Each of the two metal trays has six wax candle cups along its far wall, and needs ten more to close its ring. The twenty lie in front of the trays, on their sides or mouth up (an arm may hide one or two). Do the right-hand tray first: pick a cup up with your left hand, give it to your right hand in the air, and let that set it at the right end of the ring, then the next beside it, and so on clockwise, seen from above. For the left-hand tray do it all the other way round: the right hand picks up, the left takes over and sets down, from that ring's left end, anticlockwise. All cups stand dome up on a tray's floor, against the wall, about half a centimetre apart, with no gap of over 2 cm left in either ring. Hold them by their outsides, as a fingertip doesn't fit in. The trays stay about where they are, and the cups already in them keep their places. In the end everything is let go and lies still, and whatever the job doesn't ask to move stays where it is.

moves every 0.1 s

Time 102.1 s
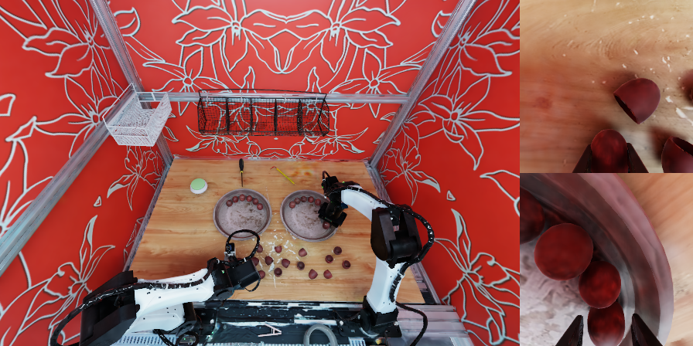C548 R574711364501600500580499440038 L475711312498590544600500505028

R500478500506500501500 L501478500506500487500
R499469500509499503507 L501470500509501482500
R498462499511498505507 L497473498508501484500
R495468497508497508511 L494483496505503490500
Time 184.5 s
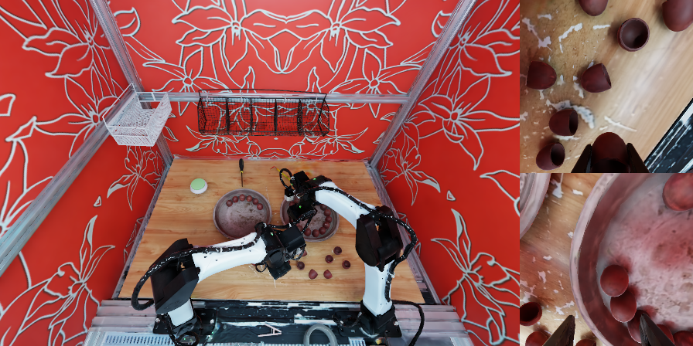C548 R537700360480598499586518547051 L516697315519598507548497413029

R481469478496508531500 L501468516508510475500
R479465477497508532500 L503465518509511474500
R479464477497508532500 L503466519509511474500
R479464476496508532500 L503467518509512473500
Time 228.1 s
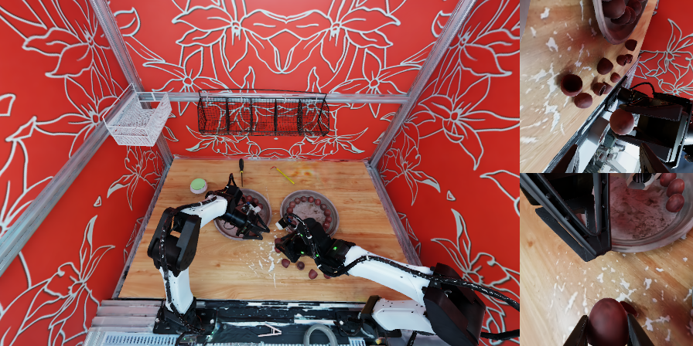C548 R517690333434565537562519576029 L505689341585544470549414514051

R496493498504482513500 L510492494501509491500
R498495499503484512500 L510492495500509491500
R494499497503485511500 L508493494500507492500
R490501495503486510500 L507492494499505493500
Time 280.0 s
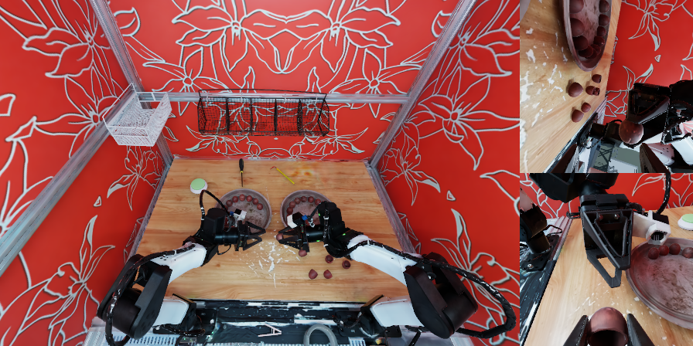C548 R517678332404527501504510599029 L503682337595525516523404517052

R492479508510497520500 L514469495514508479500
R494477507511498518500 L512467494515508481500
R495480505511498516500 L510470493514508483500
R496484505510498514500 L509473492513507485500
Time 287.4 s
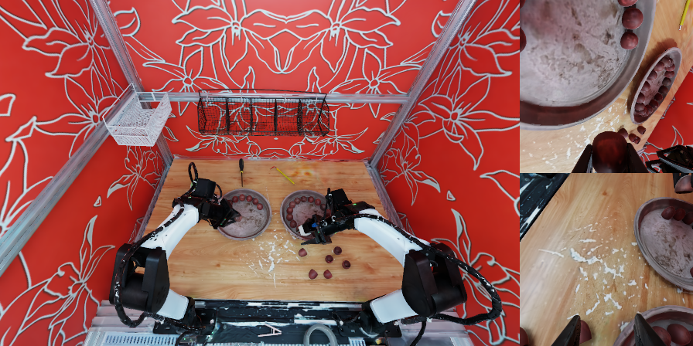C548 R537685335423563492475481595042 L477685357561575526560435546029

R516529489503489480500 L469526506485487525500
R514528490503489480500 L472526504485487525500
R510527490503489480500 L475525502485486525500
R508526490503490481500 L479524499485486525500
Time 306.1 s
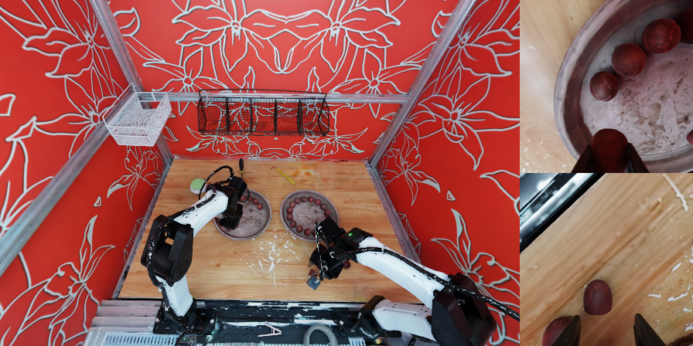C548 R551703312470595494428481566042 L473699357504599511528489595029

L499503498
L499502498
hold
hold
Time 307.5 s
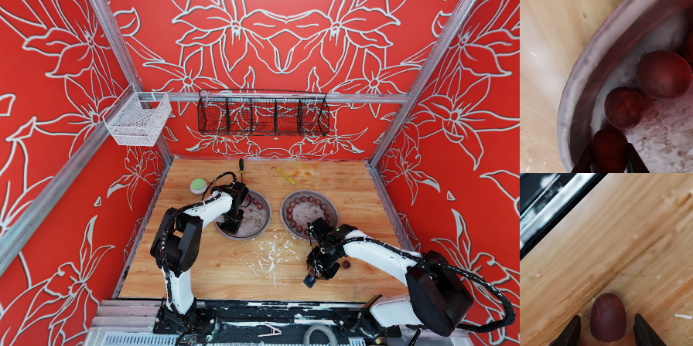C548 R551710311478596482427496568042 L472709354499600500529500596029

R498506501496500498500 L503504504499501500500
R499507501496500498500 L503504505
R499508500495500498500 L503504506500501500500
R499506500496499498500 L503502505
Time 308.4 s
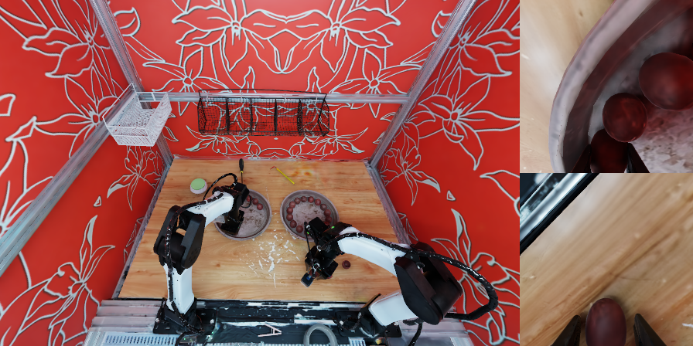C548 R551712312481596478427501568042 L472711355499600498529502596029

L502499503
L502499503
L502499503
L502499503
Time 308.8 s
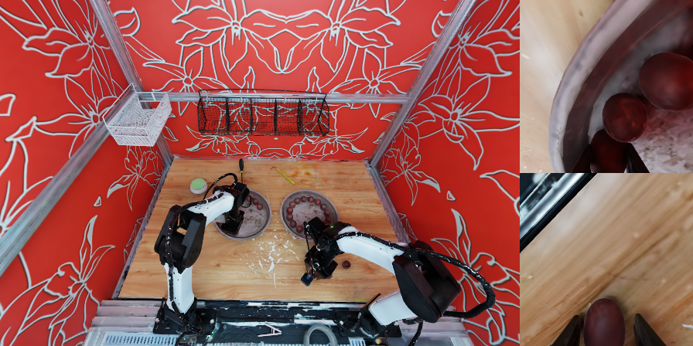C548 R551713312481596478427501568042 L472711355498600498529503596029

L502499503
L502499503
L502499503
L501499502
hold
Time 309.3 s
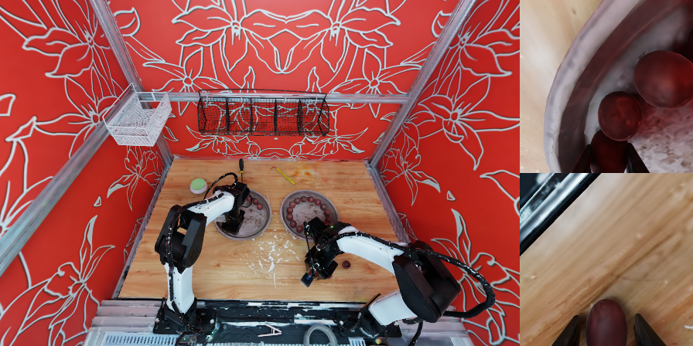C548 R551713311481595477426502568042 L473711355499600498529502596029

hold
hold
R499500500500501501481 L500499500500499500514
R499500500500501501481 L500499500500499500510
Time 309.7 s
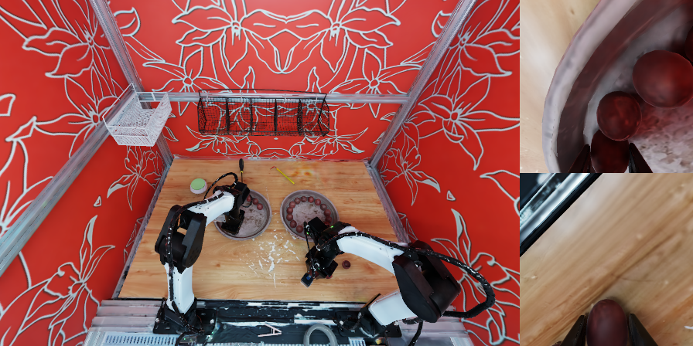C548 R551713311481595477426502568033 L473711356499600499529502596033

R499500500500501501490 L500500500500499500506
R500500500500501500495
R500500500500500500495
R500500500501500500495
R500499501501500500505 L499499498
L499498499
R500488501506500504500 L499488499503500499500
R500478501512500507500 L500478499506500498500
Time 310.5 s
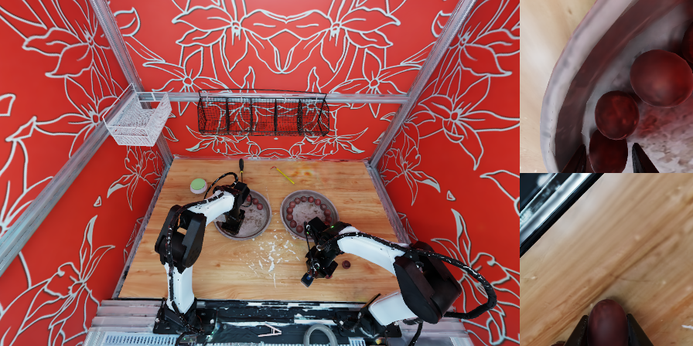C548 R551711312479596479426499568028 L473710356499600499529501596039

R500469501515501510500 L500469499509502496507
R500468501515501511500 L500462498512504495507
R501476500509502509500 L501468495511508495510
R501482498503503507500 L503477492509513495507
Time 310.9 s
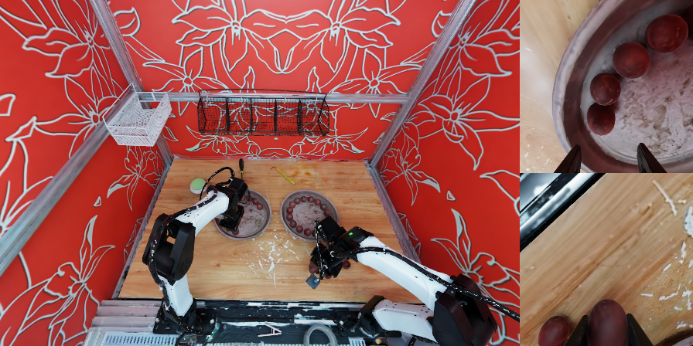C548 R549701313467594495428479566028 L473700356504599511532489594050

R497483501496506510500 L508482489508518495500
R493478505493508513500 L513482486507522495500
R484471513492511518500 L520476483508524494500
R475466518491511520500 L524472481509526493500
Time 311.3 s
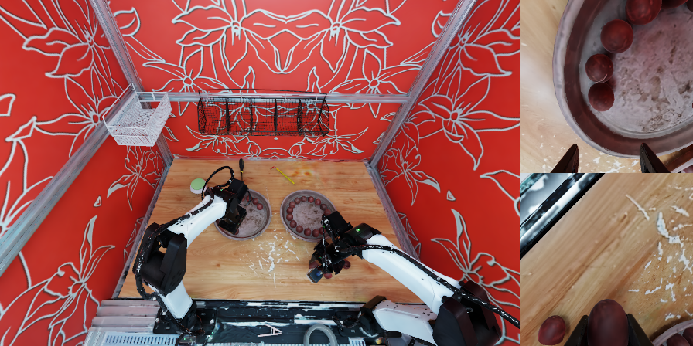C548 R547694314456590493436474572028 L477695353510598516549481585052

R469467521489512521500 L527471478509526493500
R465469523488512522500 L528470476509526493500
R463471525488513523500 L529471476508526494500
R462471528490514524500 L528472475508525494500
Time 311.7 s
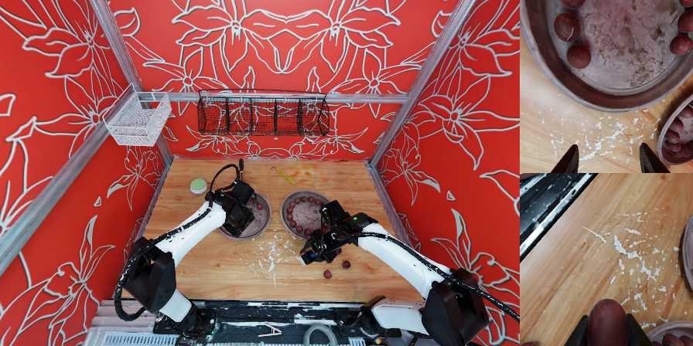C548 R538687320439579489450473582028 L486686347520596521567471568052

R461473530490514524500 L528473476507525495500
R461473531491514524500 L529472477508525494500
R462477530491514525500 L529473480508525494500
R464479528492514525500 L530472484509525493500
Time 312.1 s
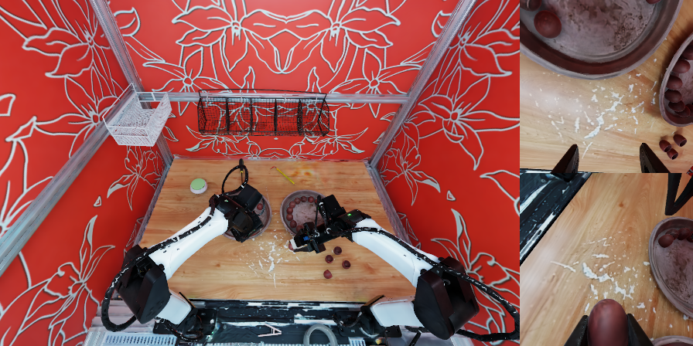C548 R528682327423564490467474591028 L495681340528594520580466549052

R467484525492514526500 L529473487510525492500
R470490520491513525500 L528475489511526492500
R477491516494509519500 L520480493509519492500
R479490515496509519500 L522481496510520491500
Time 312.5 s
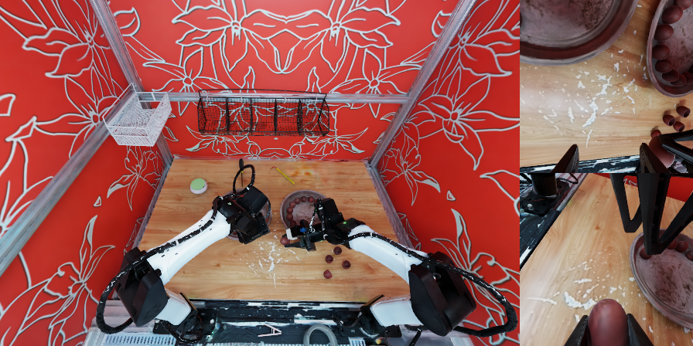C548 R521682331412548496484480597028 L501678336534592518587462530052

R481489515497509519500 L522482498510520491500
R485493511497507516500 L521483499509518491500
R486493511498507516500 L520486500509518491500
R487491511500506515500 L519488501509517491500
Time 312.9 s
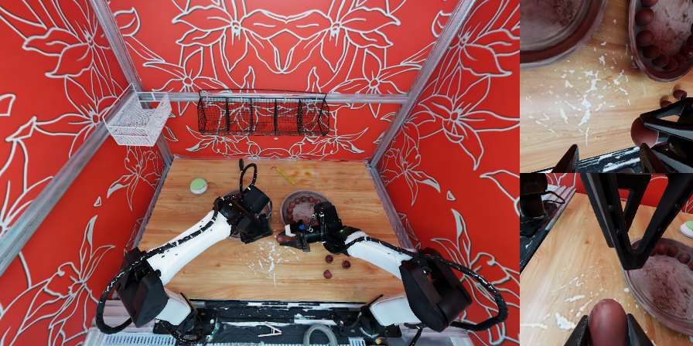C548 R518684332407537500494485599028 L505677336540590517589457514052

R489494508500506515500 L519490501509517491500
R491492508502505512500 L516492500508514492500
R493491508503504511500 L514495500507513493500
R493491508504504511500 L512498499506513494500
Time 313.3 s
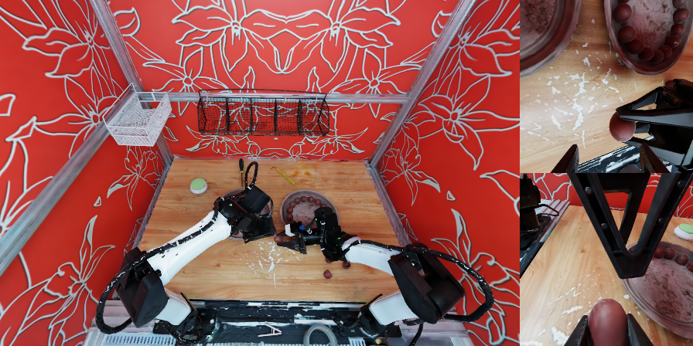C548 R516685333404529503500489599028 L508675336546587517588453502052

R494496507503504510500 L512500499506513494500
R495497505502504508500 L511500499505512495500
R496493505504503507500 L509500499504509495500
R497489506505502506500 L507499500503506496500
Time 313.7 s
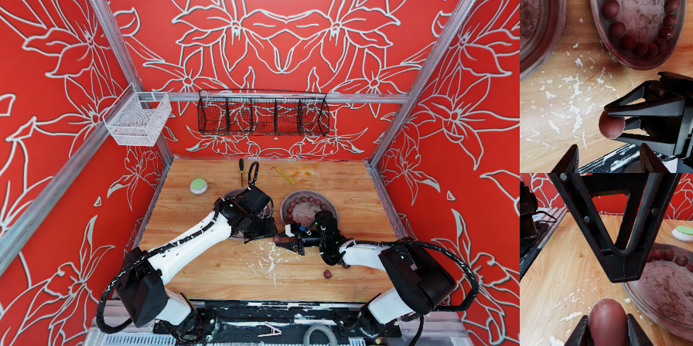C548 R515686333403524505503491600028 L509675336549586516587452494052

R498491506505502504500 L506500500502504496500
R499494504504502503500 L505500500502504496500
R500495504504502503500 L505500500501503496500
R500496503504502502500 L504499500501503497500
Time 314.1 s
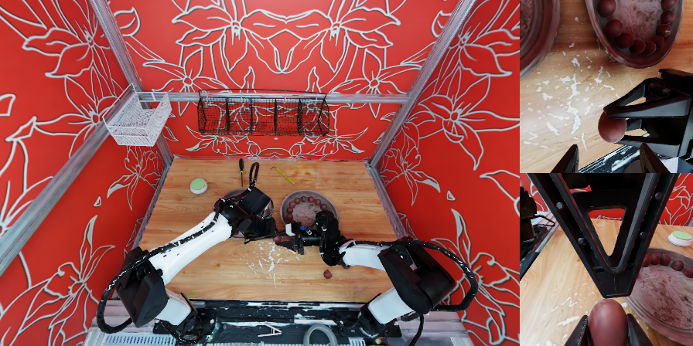C548 R515685334402521506503489599028 L510676335550585515586450491052

R500497503503501501500 L504497501501502497500
R500498503 L502498501
R500499503
R500499502
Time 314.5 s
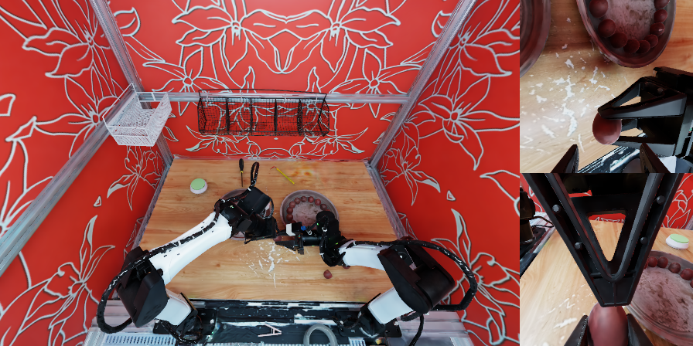C548 R515684334402520507504488599028 L511676335553584514585448489052

hold
hold
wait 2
L503505500499500502500
L506510501498500503500
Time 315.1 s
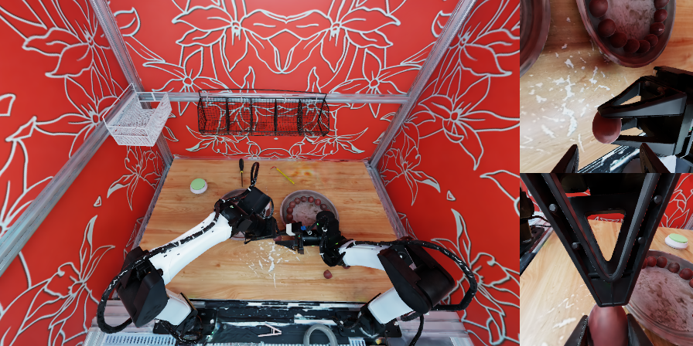C548 R515684334402521507504488599028 L511676335553584514585448489052

L507513501497501503500
L507514503497501504500
L508511502498501503500
L509507502498501502500
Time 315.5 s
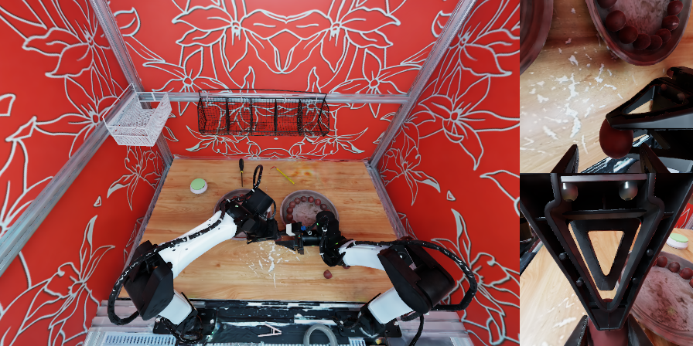C548 R515684334402521507504488599028 L512681335549586510587451491052

L509505503
L510504504499501501490
L510504504499501501490
L510502504500501501494
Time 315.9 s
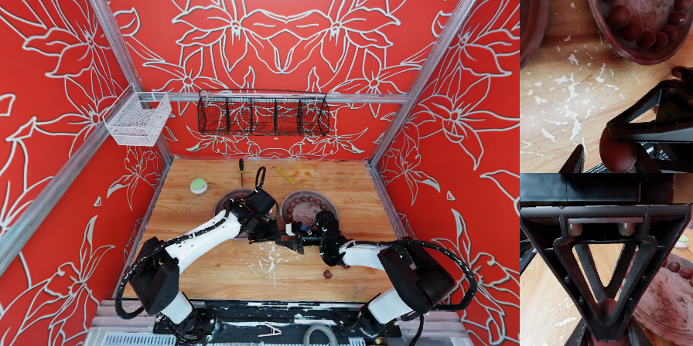C548 R515684334402521507504488599028 L513683336548587508588453491043

L508500503
L506498503
L505497503
L505497503
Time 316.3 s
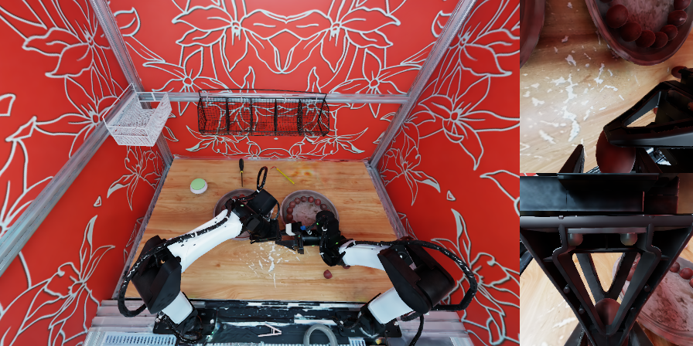C548 R515684334402521507504488599028 L514683336548587508587452490043

L504498502
L502500501
hold
hold
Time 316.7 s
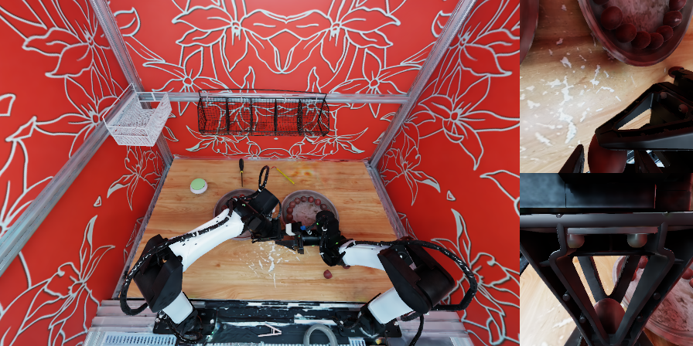C548 R515684334402521507504488599028 L516683336549587508587452489043

hold
L499501500499499501481
L499501500499499501481
L499501499499499501490
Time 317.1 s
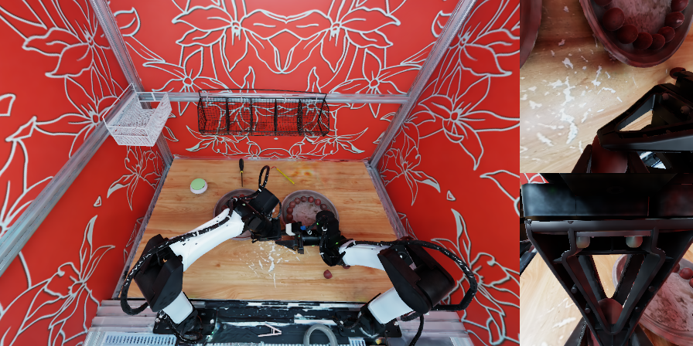C548 R515684334402521507504488599028 L515683336548587509588453490029

L499501499499500500495
L499500499499500500495
hold
R500500500500500501524 L499500499499500500506
R500500500500500501524
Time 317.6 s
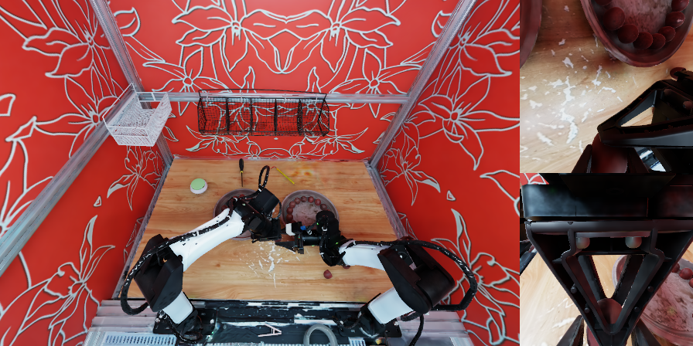C548 R514684335402521507504487599044 L515683336548588508588453490028

R500500500500500500515
hold
R500502499
R500502499
R501502500
R501503500
R503508500497501499500 L498496499501499499500
R506512500496502498500 L496492499502499498500
R508516500495502497500 L494488499503500498500
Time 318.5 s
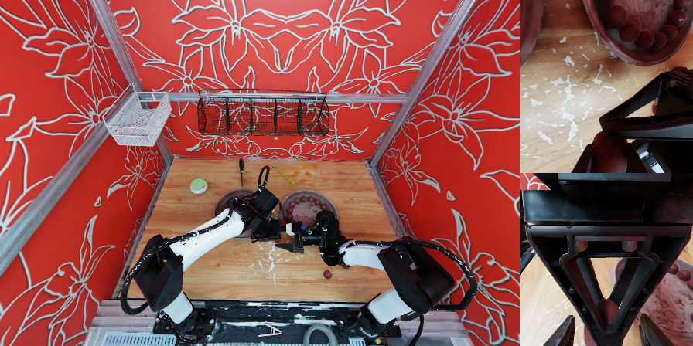C548 R515684335402520507505487599051 L515683336547588508588453490028

R510519500494503496500 L493483498504500497500
R510515499495502494500 L490481499505505500500
R509510497496501493500 L488481501506510502500
R512503494499499490500 L484487505507517505500
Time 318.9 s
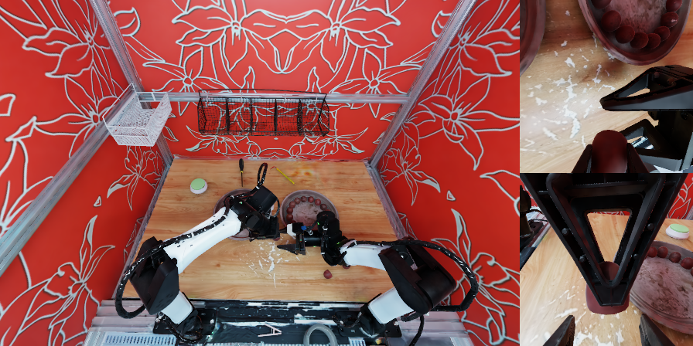C548 R517687334404525507505491599051 L513679337548587509587454485028

R515493494502498488500 L480493508508522508500
R522491491505496485495 L474504510507525510500
R528497487504496483495 L470512510507527512500
R537509479502495479500 L467517510506529513500
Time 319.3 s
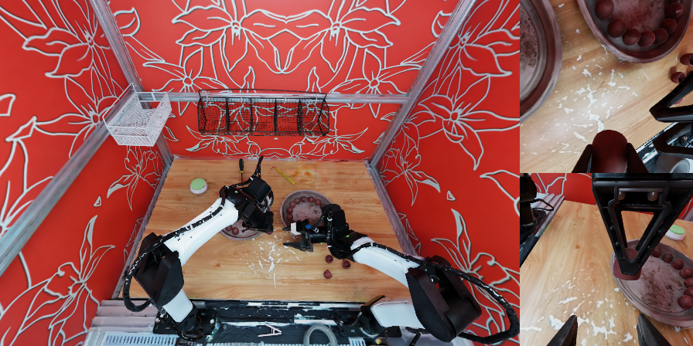C548 R522681333406535508501482598047 L507678342542590507586462465028

R542516474501494478500 L466517511507530512500
R545518470501494477500 L468516512507529511500
R546518468502493478500 L469517512507527511500
R539516470501493481500 L475513509506523509500
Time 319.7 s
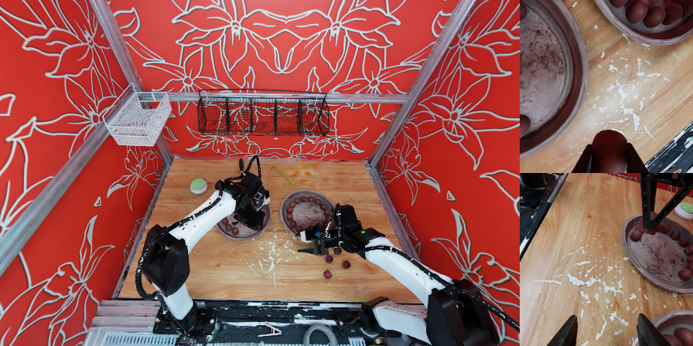C548 R535683328414551507494478597047 L498683347535594502578472444028

R539516471501492481500 L476514509507523510500
R540516470502492481500 L475514510507523510500
R535514473501493484500 L478513509506520509500
R536514472502492482500 L478514510506521510500
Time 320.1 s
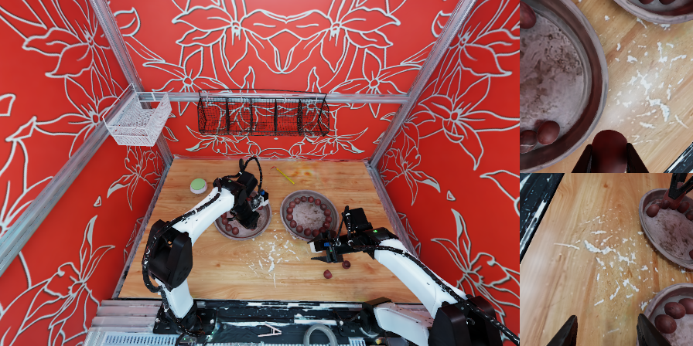C548 R545686323422563506487475596047 L493686349529596501569480430028

R538516471503491480500 L477515510506523511500
R539518473504491478500 L477516510507526512500
R538519473504491477500 L477518509507527512500
R532522475503491476500 L479517507508528513500
